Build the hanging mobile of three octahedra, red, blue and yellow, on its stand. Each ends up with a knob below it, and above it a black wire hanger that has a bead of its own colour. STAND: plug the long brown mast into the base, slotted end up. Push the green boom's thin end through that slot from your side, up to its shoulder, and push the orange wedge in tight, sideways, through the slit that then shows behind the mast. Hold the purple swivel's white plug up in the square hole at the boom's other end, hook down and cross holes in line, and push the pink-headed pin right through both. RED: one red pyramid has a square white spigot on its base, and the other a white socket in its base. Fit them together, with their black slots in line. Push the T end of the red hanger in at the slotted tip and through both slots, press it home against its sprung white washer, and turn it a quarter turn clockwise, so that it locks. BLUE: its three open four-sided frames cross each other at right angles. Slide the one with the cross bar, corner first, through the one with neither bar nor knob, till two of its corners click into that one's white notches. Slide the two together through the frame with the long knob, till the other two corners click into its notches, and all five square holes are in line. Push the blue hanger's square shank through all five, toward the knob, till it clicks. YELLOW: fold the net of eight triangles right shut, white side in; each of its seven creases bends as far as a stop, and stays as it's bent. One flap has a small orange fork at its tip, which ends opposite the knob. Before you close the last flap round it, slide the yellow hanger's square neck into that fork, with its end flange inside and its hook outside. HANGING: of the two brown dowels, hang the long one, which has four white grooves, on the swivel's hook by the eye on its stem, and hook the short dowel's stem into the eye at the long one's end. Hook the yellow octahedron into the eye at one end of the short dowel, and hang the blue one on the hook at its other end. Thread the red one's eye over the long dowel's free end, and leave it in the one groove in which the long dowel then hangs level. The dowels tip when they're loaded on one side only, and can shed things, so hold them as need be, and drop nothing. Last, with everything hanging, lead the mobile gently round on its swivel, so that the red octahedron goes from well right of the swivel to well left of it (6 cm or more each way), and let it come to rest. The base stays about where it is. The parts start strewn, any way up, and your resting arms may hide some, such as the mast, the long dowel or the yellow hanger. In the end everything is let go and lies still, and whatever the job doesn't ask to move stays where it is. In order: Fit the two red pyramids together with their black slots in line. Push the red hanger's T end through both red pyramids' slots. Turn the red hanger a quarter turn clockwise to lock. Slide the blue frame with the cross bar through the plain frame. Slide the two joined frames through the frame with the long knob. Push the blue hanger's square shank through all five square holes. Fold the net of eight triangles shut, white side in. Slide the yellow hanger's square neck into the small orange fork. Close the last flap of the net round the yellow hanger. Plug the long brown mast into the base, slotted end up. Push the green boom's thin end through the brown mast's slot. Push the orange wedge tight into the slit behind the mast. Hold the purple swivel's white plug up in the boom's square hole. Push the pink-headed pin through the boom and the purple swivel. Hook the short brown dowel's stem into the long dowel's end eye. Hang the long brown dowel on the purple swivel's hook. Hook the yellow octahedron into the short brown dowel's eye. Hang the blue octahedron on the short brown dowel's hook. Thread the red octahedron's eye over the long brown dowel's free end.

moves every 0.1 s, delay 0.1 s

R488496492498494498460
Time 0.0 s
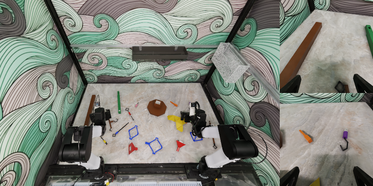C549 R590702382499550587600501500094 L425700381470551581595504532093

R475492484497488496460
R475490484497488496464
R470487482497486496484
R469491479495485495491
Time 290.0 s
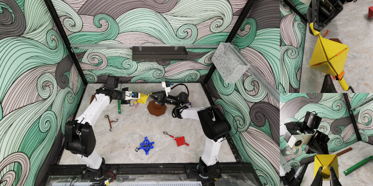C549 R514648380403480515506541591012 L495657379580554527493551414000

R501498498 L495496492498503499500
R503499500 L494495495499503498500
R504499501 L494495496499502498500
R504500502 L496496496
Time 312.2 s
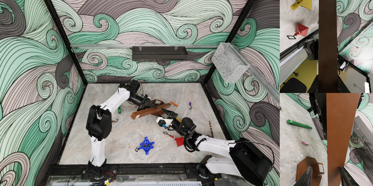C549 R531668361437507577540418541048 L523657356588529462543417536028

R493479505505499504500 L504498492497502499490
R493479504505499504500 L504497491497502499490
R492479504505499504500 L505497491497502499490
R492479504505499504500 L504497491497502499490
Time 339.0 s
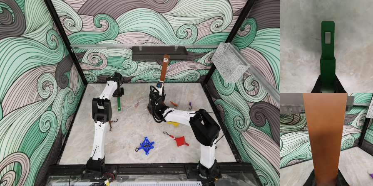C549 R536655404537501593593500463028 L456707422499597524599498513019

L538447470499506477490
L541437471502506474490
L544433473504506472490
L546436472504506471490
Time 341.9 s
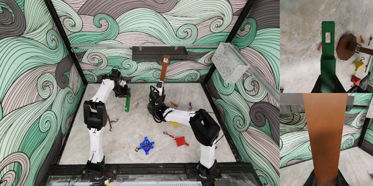C549 R536655404537501593593500463028 L480681402551585516585448502020

R499510498501502499490 L499504500
R498510499 L500504500
R497510500 L500504500
R496512501498501498490 L500503500
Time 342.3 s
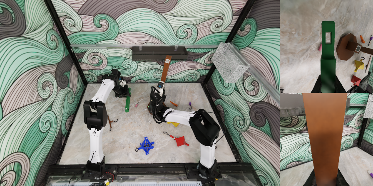C549 R538654403539499592592503461028 L480681402551585516586448503020

R495513501497500497490
R495513502497500497490
R496509502498500497490
R498504501
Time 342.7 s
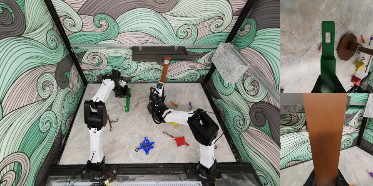C549 R537657403539500592592501461028 L480682402551585515586448503020

hold
R500497500
R500497500
R500497500
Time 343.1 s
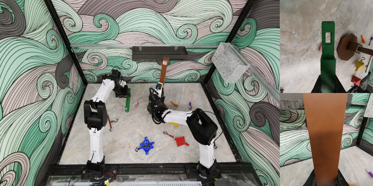C549 R537658403539500592592499461028 L480682402551585516586448503020

R499497500
R500497500
R499497501
R500498501
R500498501
R500498501
R500501500
R500504500
R500506501
R500509501
R500511501
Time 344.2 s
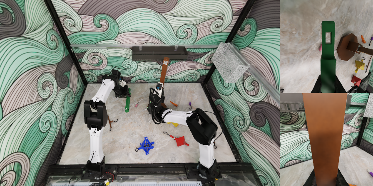C549 R537657403539499592592501461028 L480682402550585516586449503020

R501511501
R501509500
R501509500
R501509500
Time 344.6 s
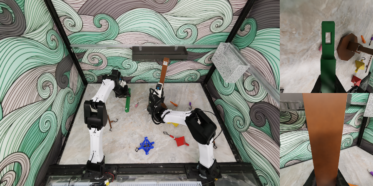C549 R536658403540499592592501460028 L480682402550585516586449503020

R501509500
R501509500
R501509500
R501509500
R501509500
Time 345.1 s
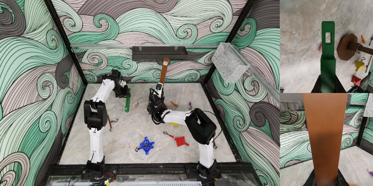C549 R536658403540499592592502460028 L480682402550585516586449503020

R501508500
R501508500
R500508501
R499508501
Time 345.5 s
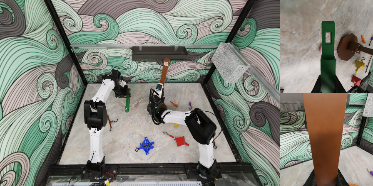C549 R537658403540498592592502460028 L480682402550585516586449503020

R499507501
R499507500
R499507500
R499507501
R499507501
R499507500
R499507500
R499505500498500499490
R500504501499500499490
R499506501
R499507501498500499490
R498508501
R499509501497501498490
R499509501497501498490
R499509501497501498490
R499509501497501498490
R499509501497501498490
R499509501497500498490
R499509502497500498490
R499509502497500498490
R498509501497500498490
R498509501497500498490
R498509502497500498490
R499509502497500498490
R499509502497500498490
R499509501497500498490
R498501501497501498490
R499494501497501498490
R499494501497501498490
R499494500
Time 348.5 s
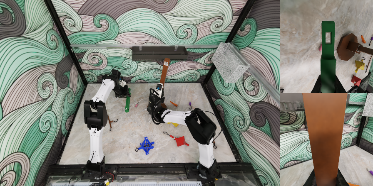C549 R537658403541499591591502459028 L480682402550585516586449503020

R500494500
R500492499
R501492499
R501492499
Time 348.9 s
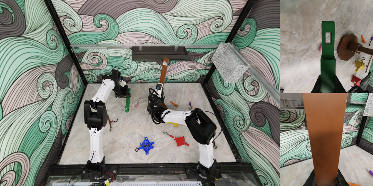C549 R537659403540500591591500460028 L480682402550585516586449503020

R501492499
R501492499
R501492498
R501492498
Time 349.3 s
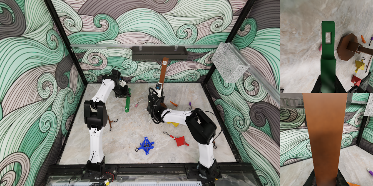C549 R536659404540501592592499460028 L480682402550585516586449503020

R501492498
R501492498
R501493498
R501496498
R500499498
R500502498
R500504498501501500490
R500505498
R500507497
R501507497
R500507497
R500507497
R500506497
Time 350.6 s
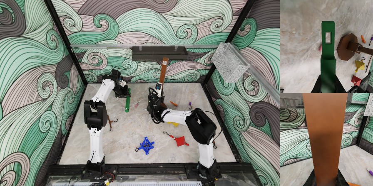C549 R536659404540501592592499460028 L480682402550585516586449503020

R500507497
R500507497
R500506498
R499506499
R499506500
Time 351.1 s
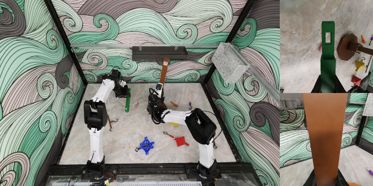C549 R537659403541500591591501459028 L480682402550585516586449503020

R499506500
R499506500
R499506501
R499506501
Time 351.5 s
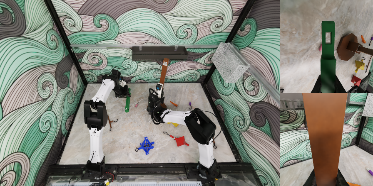C549 R537659403541499591591501459028 L480682402550585516586449503020

R500506501
R500506501
R500506501
R500506501
R500505501
R501504500499501500490
R501505501
R501506501
R500506501
R500506501
R501506501
R501506501
R500506501
R500506501
R500506501
R501506501
R500506501
R500506501
R500506501
R500506501
R501506501
R501500501
R501494501
R501494501
R501494501
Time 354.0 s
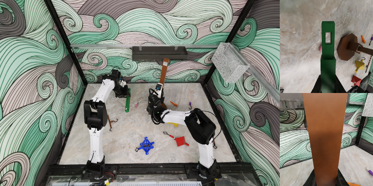C549 R537659403542499591591501458028 L480682402550585516586449503020

R501494501
R501494500
R501495500
R501495500
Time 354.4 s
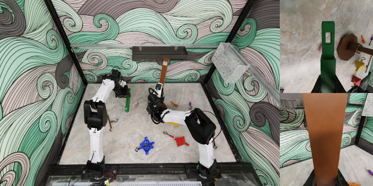C549 R537659403542500591591500458028 L480682402550585516586449503020

R501495500
R501495499
R501495499
R501495499
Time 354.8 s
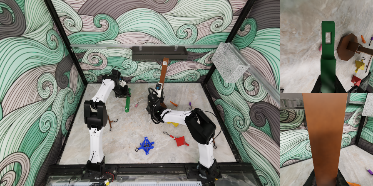C549 R537659403542500591591500458028 L480682402550585516586449503020

R501495499
R501495499
R501495499
R501496499
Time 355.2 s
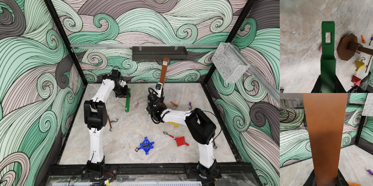C549 R537659403542500591591500458028 L480682402550585516586449503020

R501499500
R501502500
R501502500
R501504500500501500490
R502506500
R502507500
R502507501
R502507501
R502507501
R502507501
R502507501
R502507501
R502507501
R501507501
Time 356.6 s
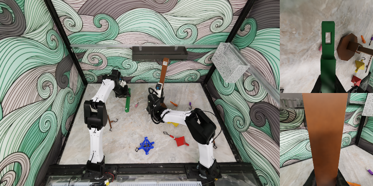C549 R537659403542500591591500458028 L480682402550585516586449503020

R501506501
R501506501
R501506501
R501506501
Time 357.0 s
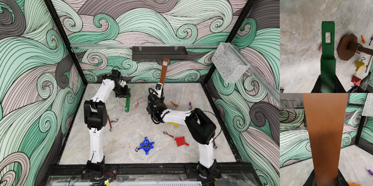C549 R537659403542500591591500458028 L480682402550585516586449503020

R501506501
R501506501
R500506501
R500506501
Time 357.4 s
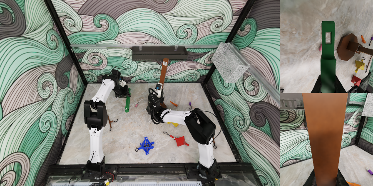C549 R536659403542500591591500458028 L480682402550585516586449503020

R500506501
R500506501
R501505501
R502504501
R502505501499501500490
R502507502
R502507502
R502507502
R502507502
R502507502
R502507502
R502507502
R502507502
R502507502
R502507502
R502507502
R502507502
R502507502
R502507502
R503506502
R503504502
R503506502
R503507503
R504507503
R504507503
R503507502
R503507502
R504507503
R503507503
R503507503
R504507503
R504507503
R503507502
R503507502
R504507503
R504507503
R502500501
R501493500
R501494500
R501494500
R501494500
R501494500
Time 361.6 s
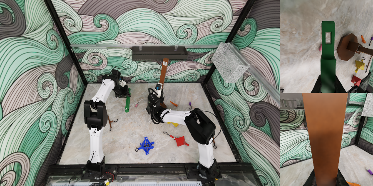C549 R536659403542500591591500458028 L480682402550585516586449503020

R501494500
R501494500
R501494500
R501495499
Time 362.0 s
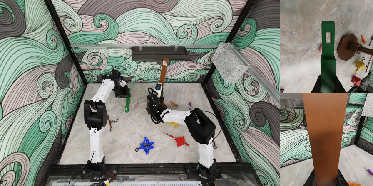C549 R536659403543500590590500457028 L480682402550585516586449503020

R501495499
R501495499
R501495499
R501495499
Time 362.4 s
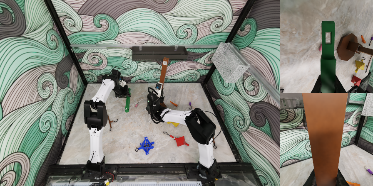C549 R537659403543501590590500457028 L480682402550585516586449503020

R501495499
R501498499
R500501499
R500503499
R500504498
R500506498
R500507498
R501508497
R501507498
R500507498
R500507498
